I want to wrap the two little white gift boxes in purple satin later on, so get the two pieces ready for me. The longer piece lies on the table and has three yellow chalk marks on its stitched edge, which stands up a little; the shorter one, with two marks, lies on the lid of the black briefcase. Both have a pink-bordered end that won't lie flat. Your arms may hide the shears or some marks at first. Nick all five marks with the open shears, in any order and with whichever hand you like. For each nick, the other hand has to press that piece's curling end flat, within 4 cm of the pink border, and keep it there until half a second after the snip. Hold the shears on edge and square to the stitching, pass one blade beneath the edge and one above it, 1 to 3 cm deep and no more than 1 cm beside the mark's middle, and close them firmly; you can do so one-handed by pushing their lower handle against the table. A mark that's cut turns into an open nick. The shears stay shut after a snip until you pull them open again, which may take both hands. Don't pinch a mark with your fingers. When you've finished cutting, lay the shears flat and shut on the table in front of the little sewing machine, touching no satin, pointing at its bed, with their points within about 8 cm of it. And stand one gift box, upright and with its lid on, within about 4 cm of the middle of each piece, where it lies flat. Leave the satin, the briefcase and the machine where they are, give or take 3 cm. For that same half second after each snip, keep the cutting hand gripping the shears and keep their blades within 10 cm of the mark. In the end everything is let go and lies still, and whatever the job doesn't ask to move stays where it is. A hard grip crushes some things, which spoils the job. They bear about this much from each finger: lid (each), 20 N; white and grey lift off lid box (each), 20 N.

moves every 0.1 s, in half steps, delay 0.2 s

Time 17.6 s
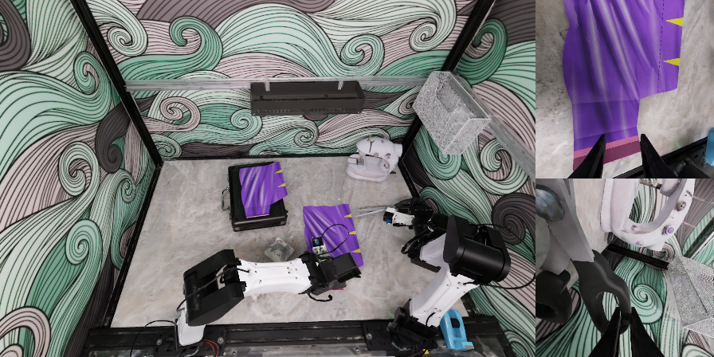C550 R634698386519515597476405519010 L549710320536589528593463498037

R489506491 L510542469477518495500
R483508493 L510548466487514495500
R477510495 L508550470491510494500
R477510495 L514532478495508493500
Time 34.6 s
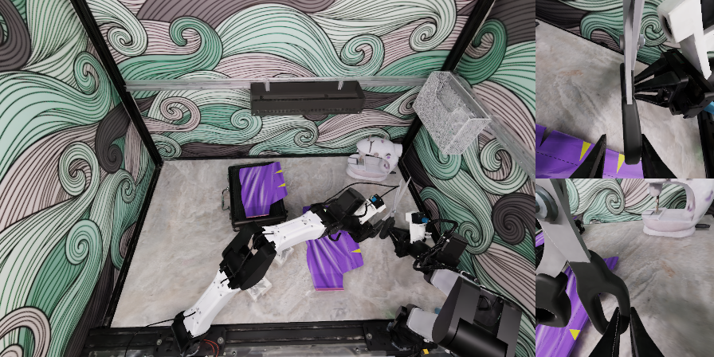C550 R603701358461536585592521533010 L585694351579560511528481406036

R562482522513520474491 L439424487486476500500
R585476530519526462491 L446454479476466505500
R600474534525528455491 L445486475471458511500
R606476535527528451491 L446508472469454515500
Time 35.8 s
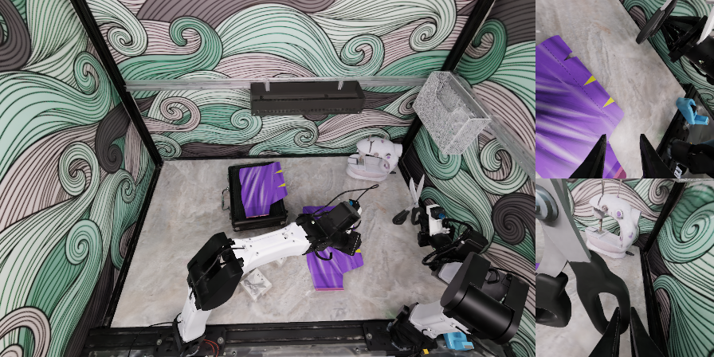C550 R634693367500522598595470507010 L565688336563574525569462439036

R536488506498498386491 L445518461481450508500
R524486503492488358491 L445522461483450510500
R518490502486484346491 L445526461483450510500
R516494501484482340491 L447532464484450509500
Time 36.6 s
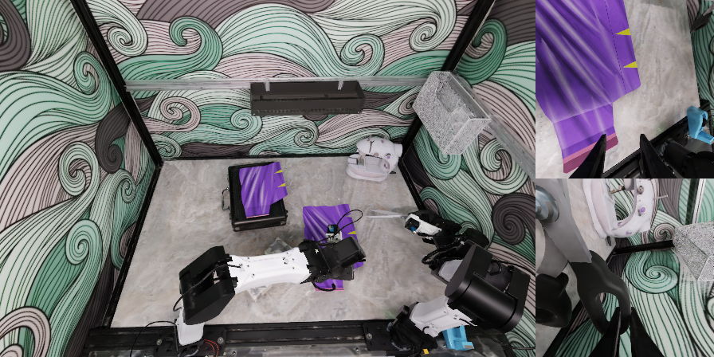C550 R638692368509520598506402519010 L555698322545583531589459479036

R498526501497506461491 L464530494497472507500
R494520502497508478491 L472524502502480506500
R493518500497508485491 L476524505502486506500
R494522499494508492491 L480522502503490505500
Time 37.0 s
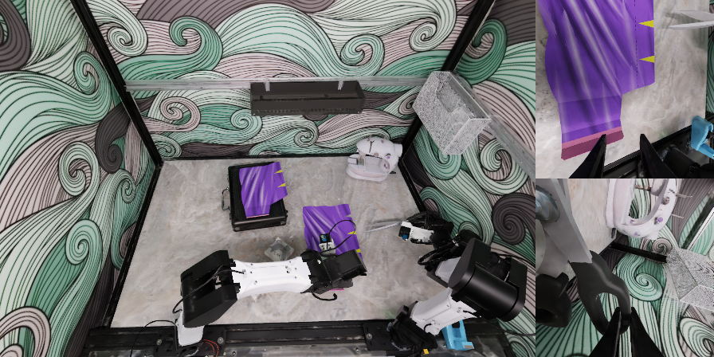C550 R637694370512518598480404520010 L553702319540585533591460492036

R495528496495508496491 L484522502503492505500
R495528496493508497491 L483524500505494507500
R495530496493508500491 L486524500505494507500
R495528496493508500491 L483528500505496507500
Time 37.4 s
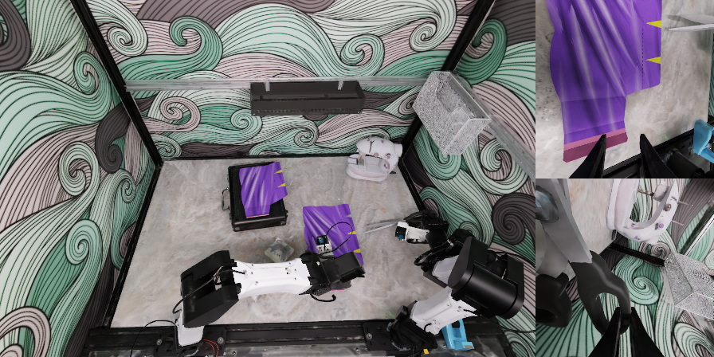C550 R635696371512519597477405521010 L552704319540585534591459494036

R499526496494510499491 L483526500503496508500
R503524493496510501491 L482524503504494509500
R505520494496508501491 L485518503503494508500
R507514493497508500491 L485518503503494508500
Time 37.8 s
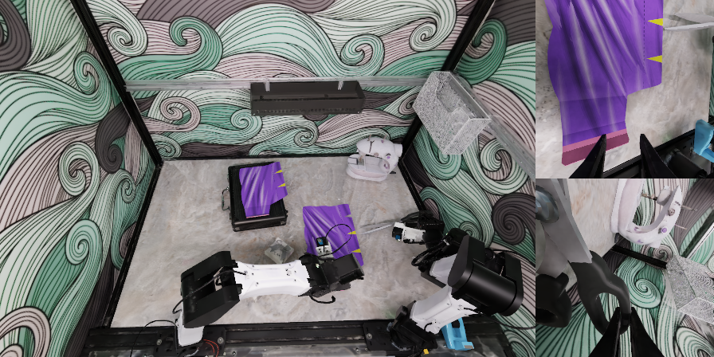C550 R633697371513521597476406523010 L552705319541585534591459494036

R505512494497508500491 L484516502503496508500
R505512494497508500491 L484516502504496509500
R504512495497506500491 L484516502503496508500
R502508496 L486516500503496508500
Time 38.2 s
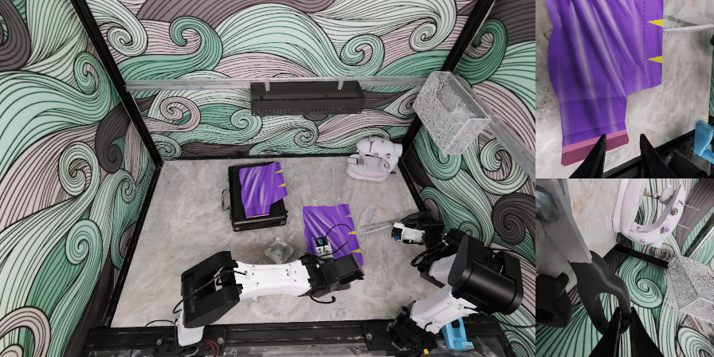C550 R634698371515521597477406524010 L552705319540585535591459495036

R502504499 L487512502502498506500
R500504497 L493504500
R500506497 L496502501
R500506497
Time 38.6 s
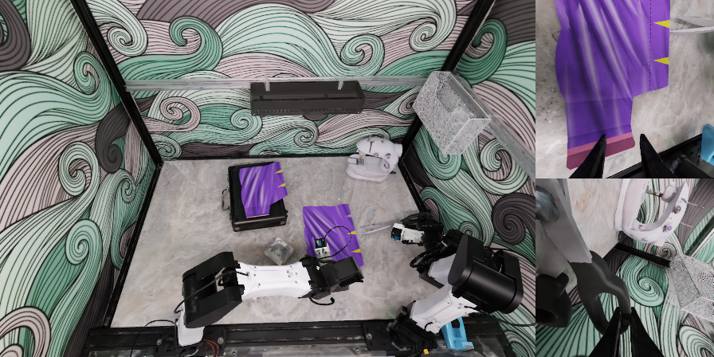C550 R634699371515521597477406524010 L550707319537585537592462495036

R502506499
R502506499
R499508498 L500506497484506499500
R494508499497500502491 L501512494470514499500
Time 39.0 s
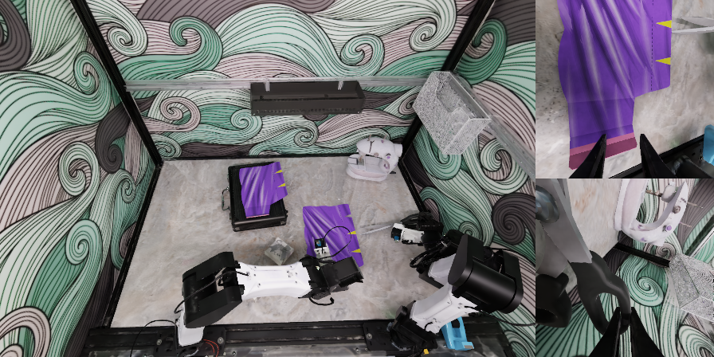C550 R634699371516521597477406524010 L550707319537585537592462496036

R492510499 L504516488456522500500
R489510498498498504491 L506516488450526499500
R486512498 L512526479460522496500
R486512498 L517538468474518494500
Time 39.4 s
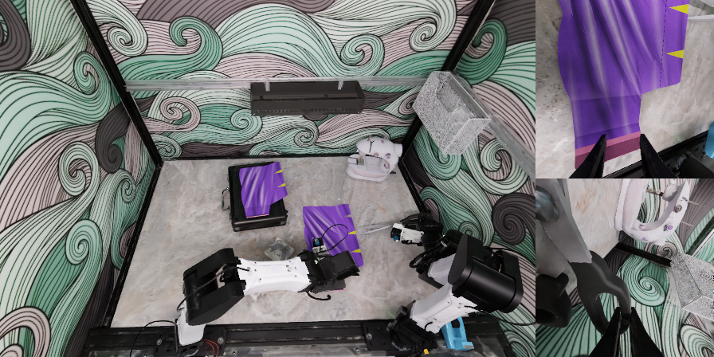C550 R634699370516521596478406525010 L549711319536591522593464498036

R480512499498498504491 L516544464485514493500
R476510500 L514546468491510494500
R478508501 L514528475495508493500
R480506499 L521518481496506491500
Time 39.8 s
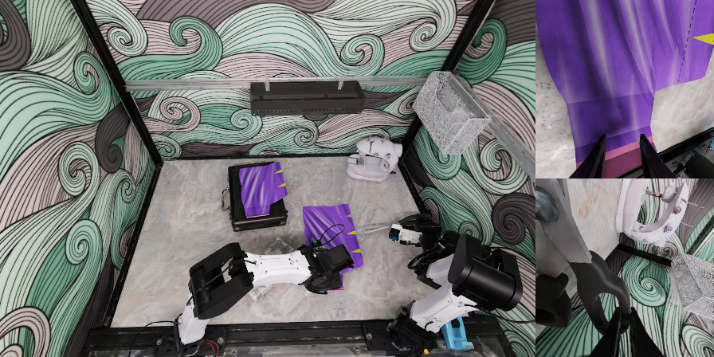C550 R632700370516521596480405524010 L548718317536593512593464497036

R482506498 L518516484497504490500
R483504497 L516516484497504492500
R483504497498498501491 L511516485494504495500
R483506497 L506520484493504497500
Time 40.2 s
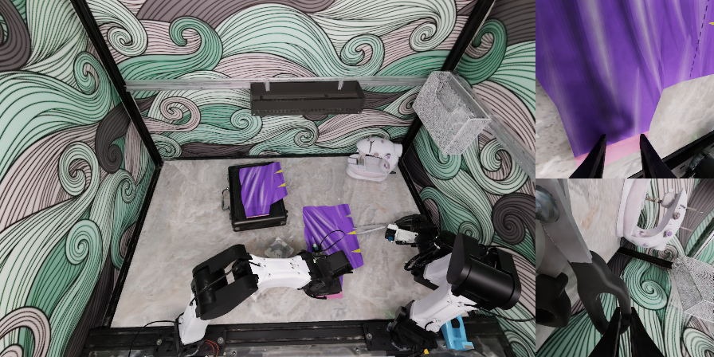C550 R629701370515522596481405525010 L549721316538592512593462496036

R484506499 L502520486493504500500
R486508498500500503491 L502520486493504500500
R488512496499500506491 L500520486493504500500
R494516495498502511491 L500520486493502500500
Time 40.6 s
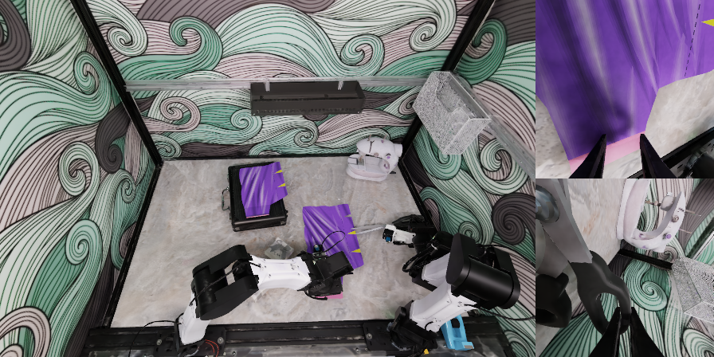C550 R627701370515522596482405525010 L550721316540591512592461495036

R495520493498502514491 L500520486493502500500
R497518495496500512491 L500520486494504502500
R498514497499500508491 L498520484492504503500
R498508497 L498520484492504503500
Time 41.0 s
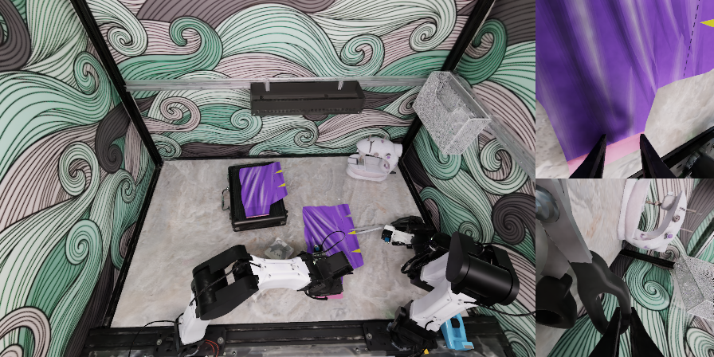C550 R627703369516523596486404525010 L551721316540591513592460495036

R498506497 L498520487494502502500
R498504497 L498520487494502502500
R499504498 L496520488494502502500
L495520486493502505500
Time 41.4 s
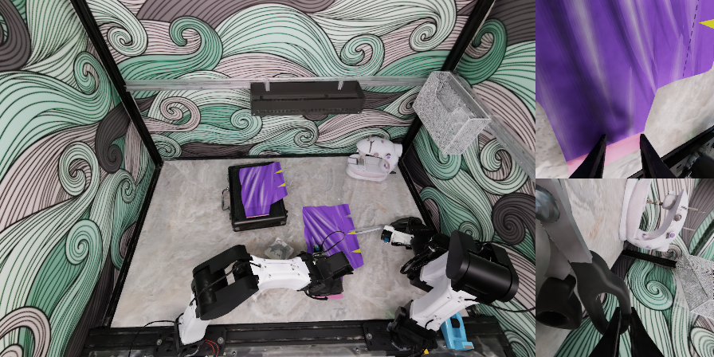C550 R627704369516523596487404525010 L551721316541591513591460495036

L495520486493502505500
L495520486493502505500
R498520494494500509491 L495520486493502505500
R499536488490502517491 L495520486493502505500
R497536490490500517491 L494520487493502505500
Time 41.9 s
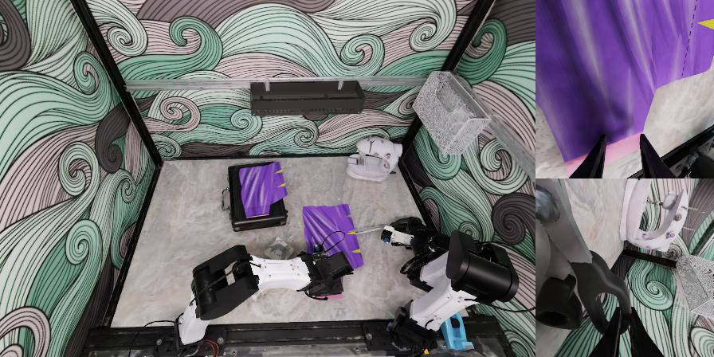C550 R627704369516523596488404525010 L551721316541590513591459495036

R495540486486500515491 L494520487493502505500
R494550485483500517491 L495520486493502505500
R492556481480502517491 L495520486493502505500
R492556481480502517491 L494520487493502505500
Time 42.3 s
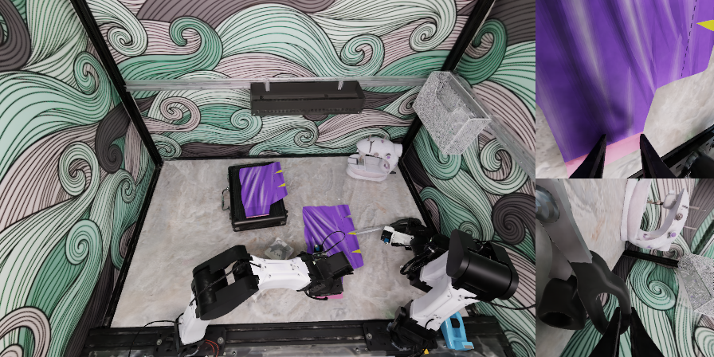C550 R627705369515523596490404525010 L551721316541590513591459495036

R491562480478502518491 L494520487493502505500
R491568477475502520491 L495520486493502505500
R490572475473502521491 L495520486493502505500
R488578472470502524491 L494520487493502505500
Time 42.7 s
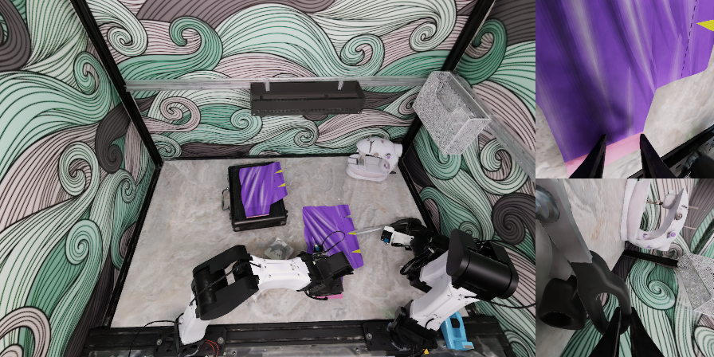C550 R627705369515523596490404524010 L551721316541590513591459495036

R486582470469502522491 L494520487493502505500
R488582472469502522491 L495520486493502505500
R488582472469502522491 L495520486493502505500
R488582472469502522491 L495520486493502505500
R488582472469502522491 L494520487493502505500
R488582472469502522491 L495520486493502505500
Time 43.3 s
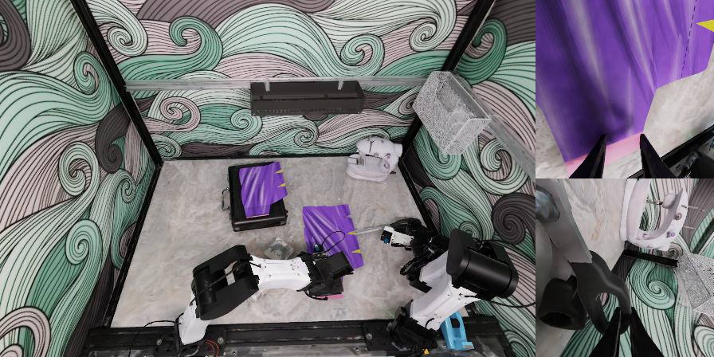C550 R627705369515523596490404524010 L551721316541590513591459495036

R488578472469500522491 L494520487493502505500
R488566476473500517491 L494520487493504505500
R490552483479498508491 L494520487493502505500
R490552483477498506491 L494520487493502505500
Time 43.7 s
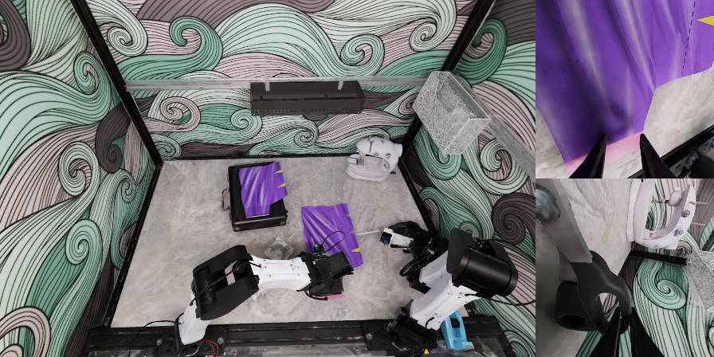C550 R626708367515527595497404527010 L551721316541590513591459495036

R490552483477498506491 L494520487493502505500
R490554483476498507491 L494520487493504505500
R490552483477498506491 L494520487493504505500
R490552483477498506491 L494520487493502505500
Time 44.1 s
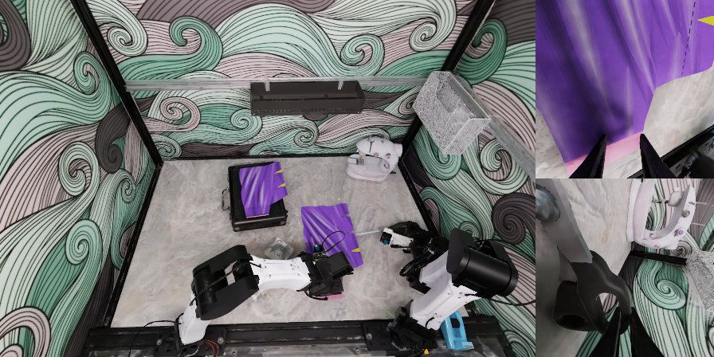C550 R626708367515527595497404527010 L551721316541590513591459495036

R504526495491498504491 L494518487493502505500
R516500506503500500491 L495518489493502505500
R517496507504500499491 L495518489493504505500
R539492509 L494508492493504505500
R560486509502500496491 L494498495493502505500
R577470512500500493491 L494468502493502505500
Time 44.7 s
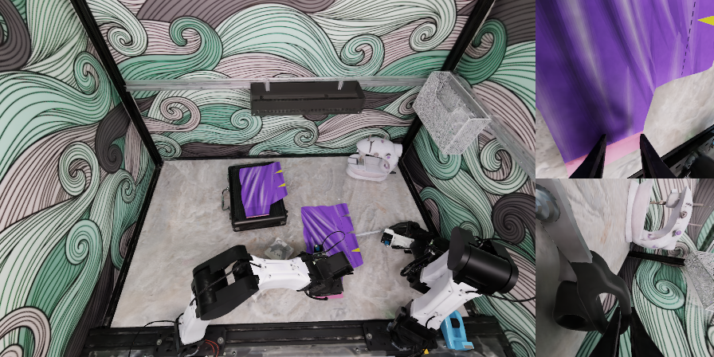C550 R627708367513525596497403526010 L551721316541590513591459495036

R575454513499496488491 L496440512495502503500
R562430515500492490491 L498404521494502502500
R554404513506492491491 L499372530
R532410517519502533491 L507368541509512489500
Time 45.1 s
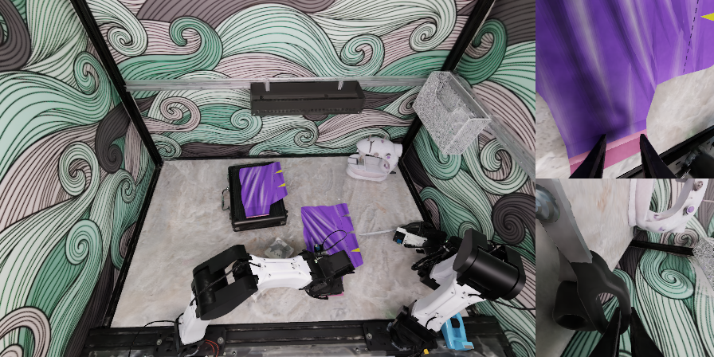C550 R641708366518530594499405530010 L550718315537592510593463496036

R513430518528512578491 L508374543522522479500
R499454516532520617491 L511388544529528475500
R502454516537528635491 L521396547534532471500
R492444516530520611491 L530406552537532469500
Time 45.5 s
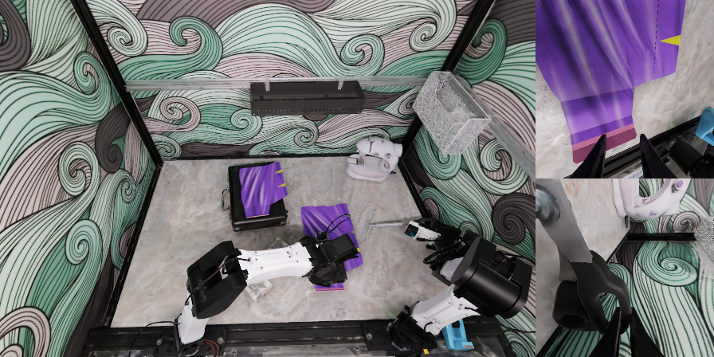C550 R644703366516531594529408525010 L551705320540591511591461489036

R482438516524508586491 L539414555540532467500
R466436514518496563491 L545422556540532467500
R454434515515490553491 L549428558541532464500
R442438512512486548491 L553432561542532463500
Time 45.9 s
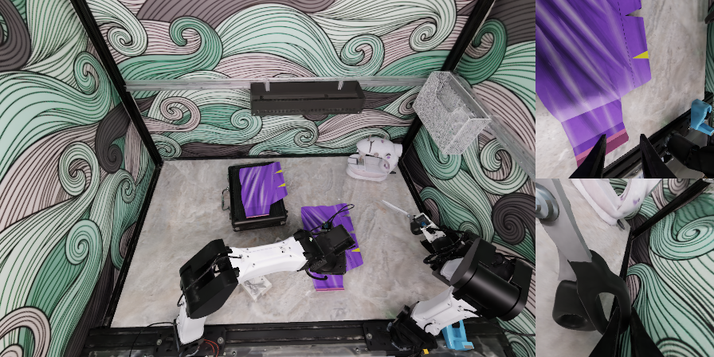C550 R642704366512534593572432515010 L553701326548586516586457473036

R433444509511484546491 L556442561542532463500
R419452506509482547491 L559446559543532464500
R409462503506482550491 L561452558543534464500
R404472497502484550491 L559456556546534465500
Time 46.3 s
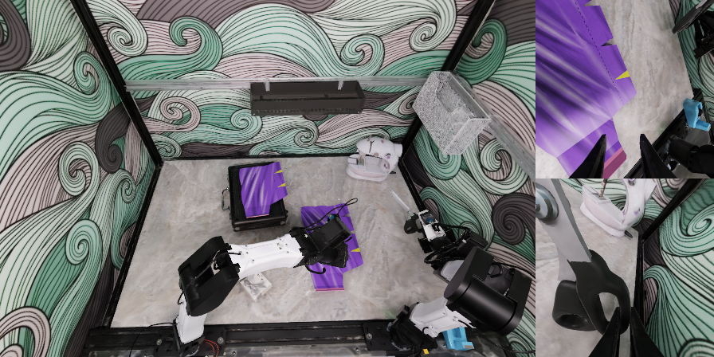C550 R633702365500536593588456517010 L559697333561576522575453453036

R405474494500484549491 L559454556549534465500
R409472493498484548491 L563446554552536466500
R414474493498484548491 L565440554555536463500
R420472495495484548491 L568440550558536464500
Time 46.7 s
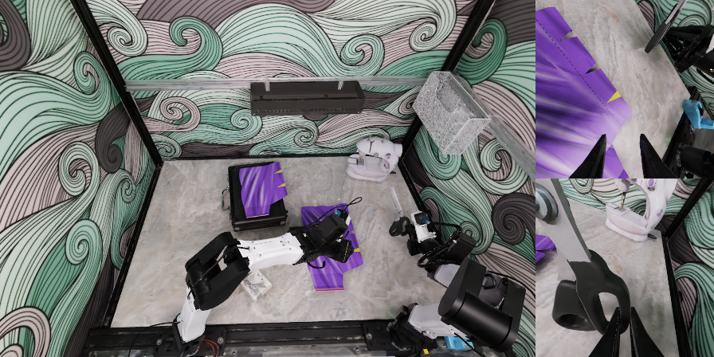C550 R621705362487540591595480522010 L565699339570567524564456437036

R425474494495484548491 L570438551559534463500
R432470497495486548491 L575438547561532464500
R436466496495486548491 L578434548561532462500
R455460502502488533491 L581428545551524464500
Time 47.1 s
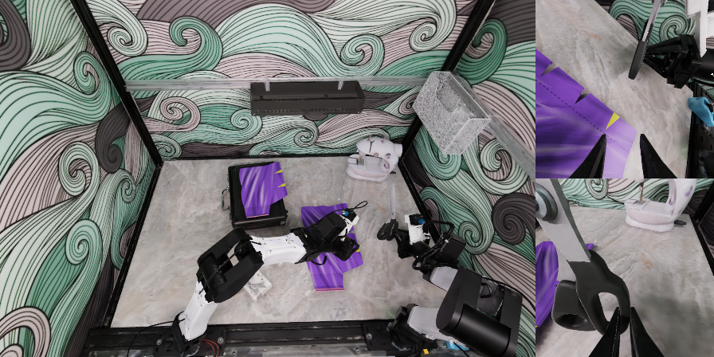C550 R608708359472544585596511526010 L573703344579556524548466419036

R471456508508488519491 L576426542538516468500
R482452513515490507491 L567424536528510473500
R487450516520490501491 L551426527523508477500
R491448519522488497491 L544432520518506480500
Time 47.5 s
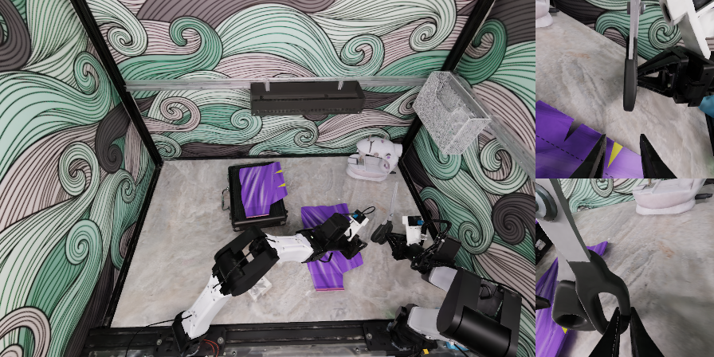C550 R604710357465546582593528524010 L582704348585547524539475411036

R491448519523488494491 L539440517514506482500
R494452519520490493491 L537444518513504484500
R498460518517494493491 L536448516513504484500
R504470517513496494491 L535450515511504485500
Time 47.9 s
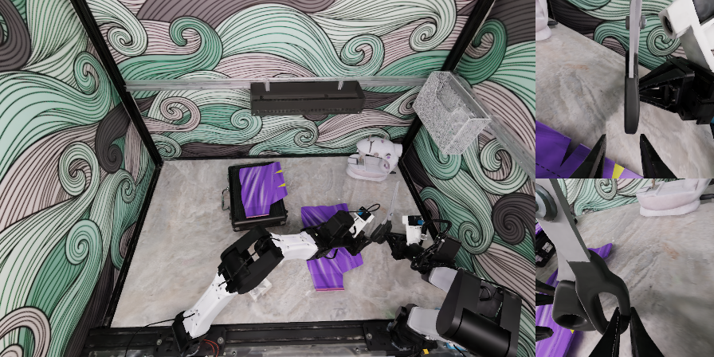C550 R602707357462542582592529528010 L586703350586544525538477410036

R507482510507498495491 L534450513511504485500
R506492505 L534450513511504485500
R504500502 L529448509510504486500
R503506498 L523446508511504487500
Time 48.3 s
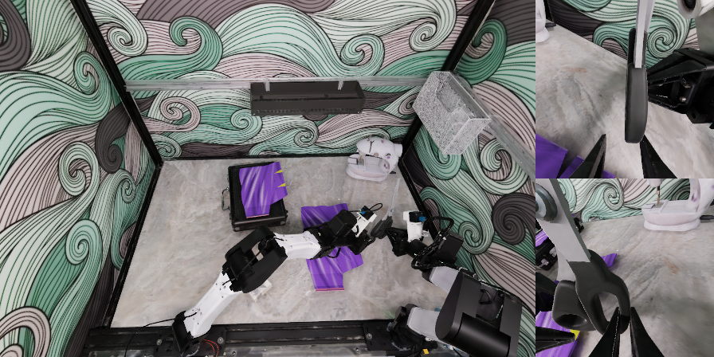C550 R602703359461538584592525531010 L588704351587543525538477410036

R503506498 L519444506511504487500
R503506498 L517444507511502487500
R500506497 L519444509511502487500
R500506497 L517442510510502486500
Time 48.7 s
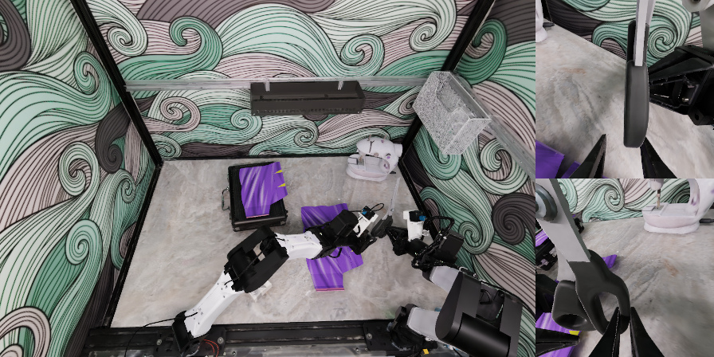C550 R602702359461538584592524532010 L589705351587543525537477410036

R499506498 L514450510511502487500
R500506500 L508464504507502490500
R502504499 L505474504505502494500
R502504499 L504478502504502495500
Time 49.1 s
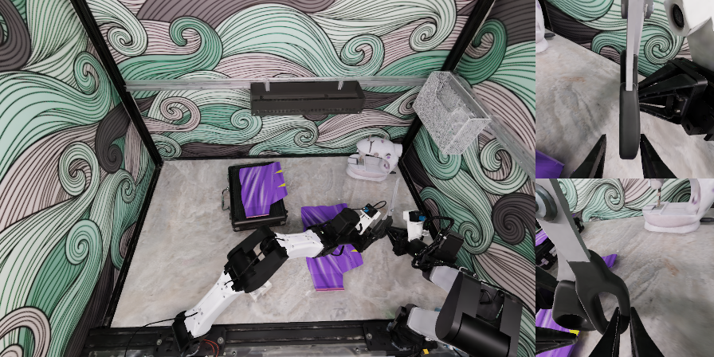C550 R602702359461538584592524532010 L591701352588540525536478409036

L503480500
L501484502
L500488500
L500488500
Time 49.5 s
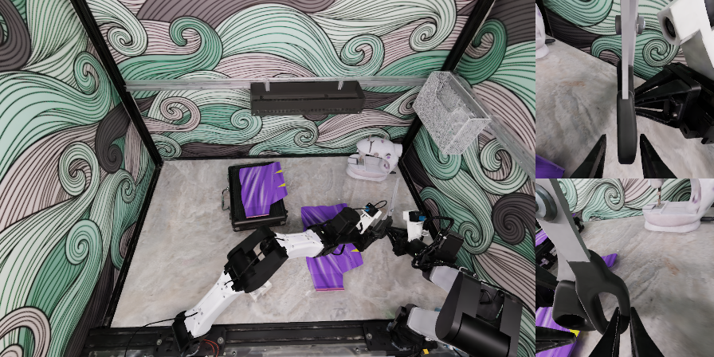C550 R602703359460538584591524532010 L591700352589538526535479409036

L500490500
L500490500
L500490500
L500490500
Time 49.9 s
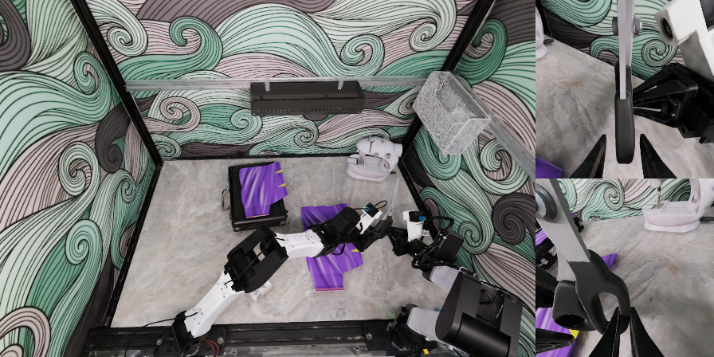C550 R602703359461538584592524532010 L592699352589538525535479409036

L500490500
L500492500
L500492500
L500492500
L500496500
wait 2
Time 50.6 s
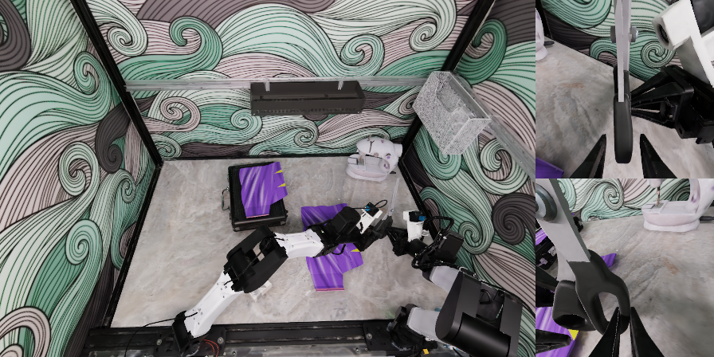C550 R602703359461539584592524532010 L592698352589537525535479408036

hold
hold
L500502500500500500464
L500502500500500500464
L498502501500498500485
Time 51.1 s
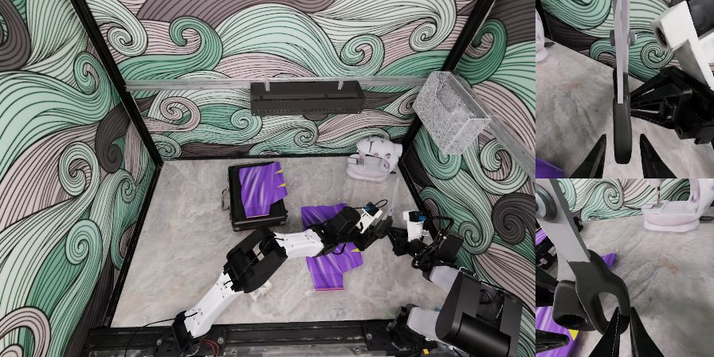C550 R602703359461539584592524532010 L592698352589537525535479408026

L500502500500500500485
L500502500500500500485
L487496499493504515490
L477490495488508531490
L469484490482512544490
L462480488481514553490
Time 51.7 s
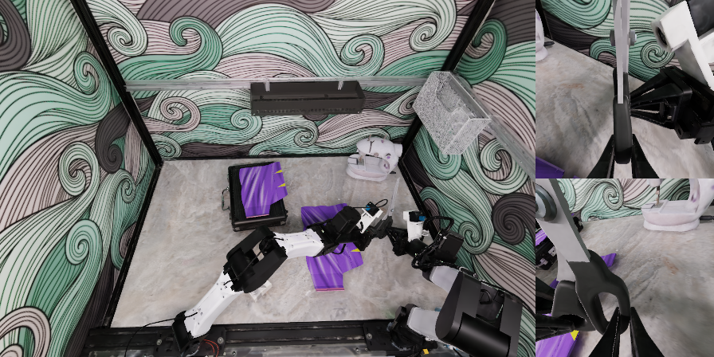C550 R602703359461539584592526531010 L591698352588541523534479408016

L466486490485510540490
L476494490490504524490
R498506497 L488504494494502509490
R499506498 L494506495495500503490
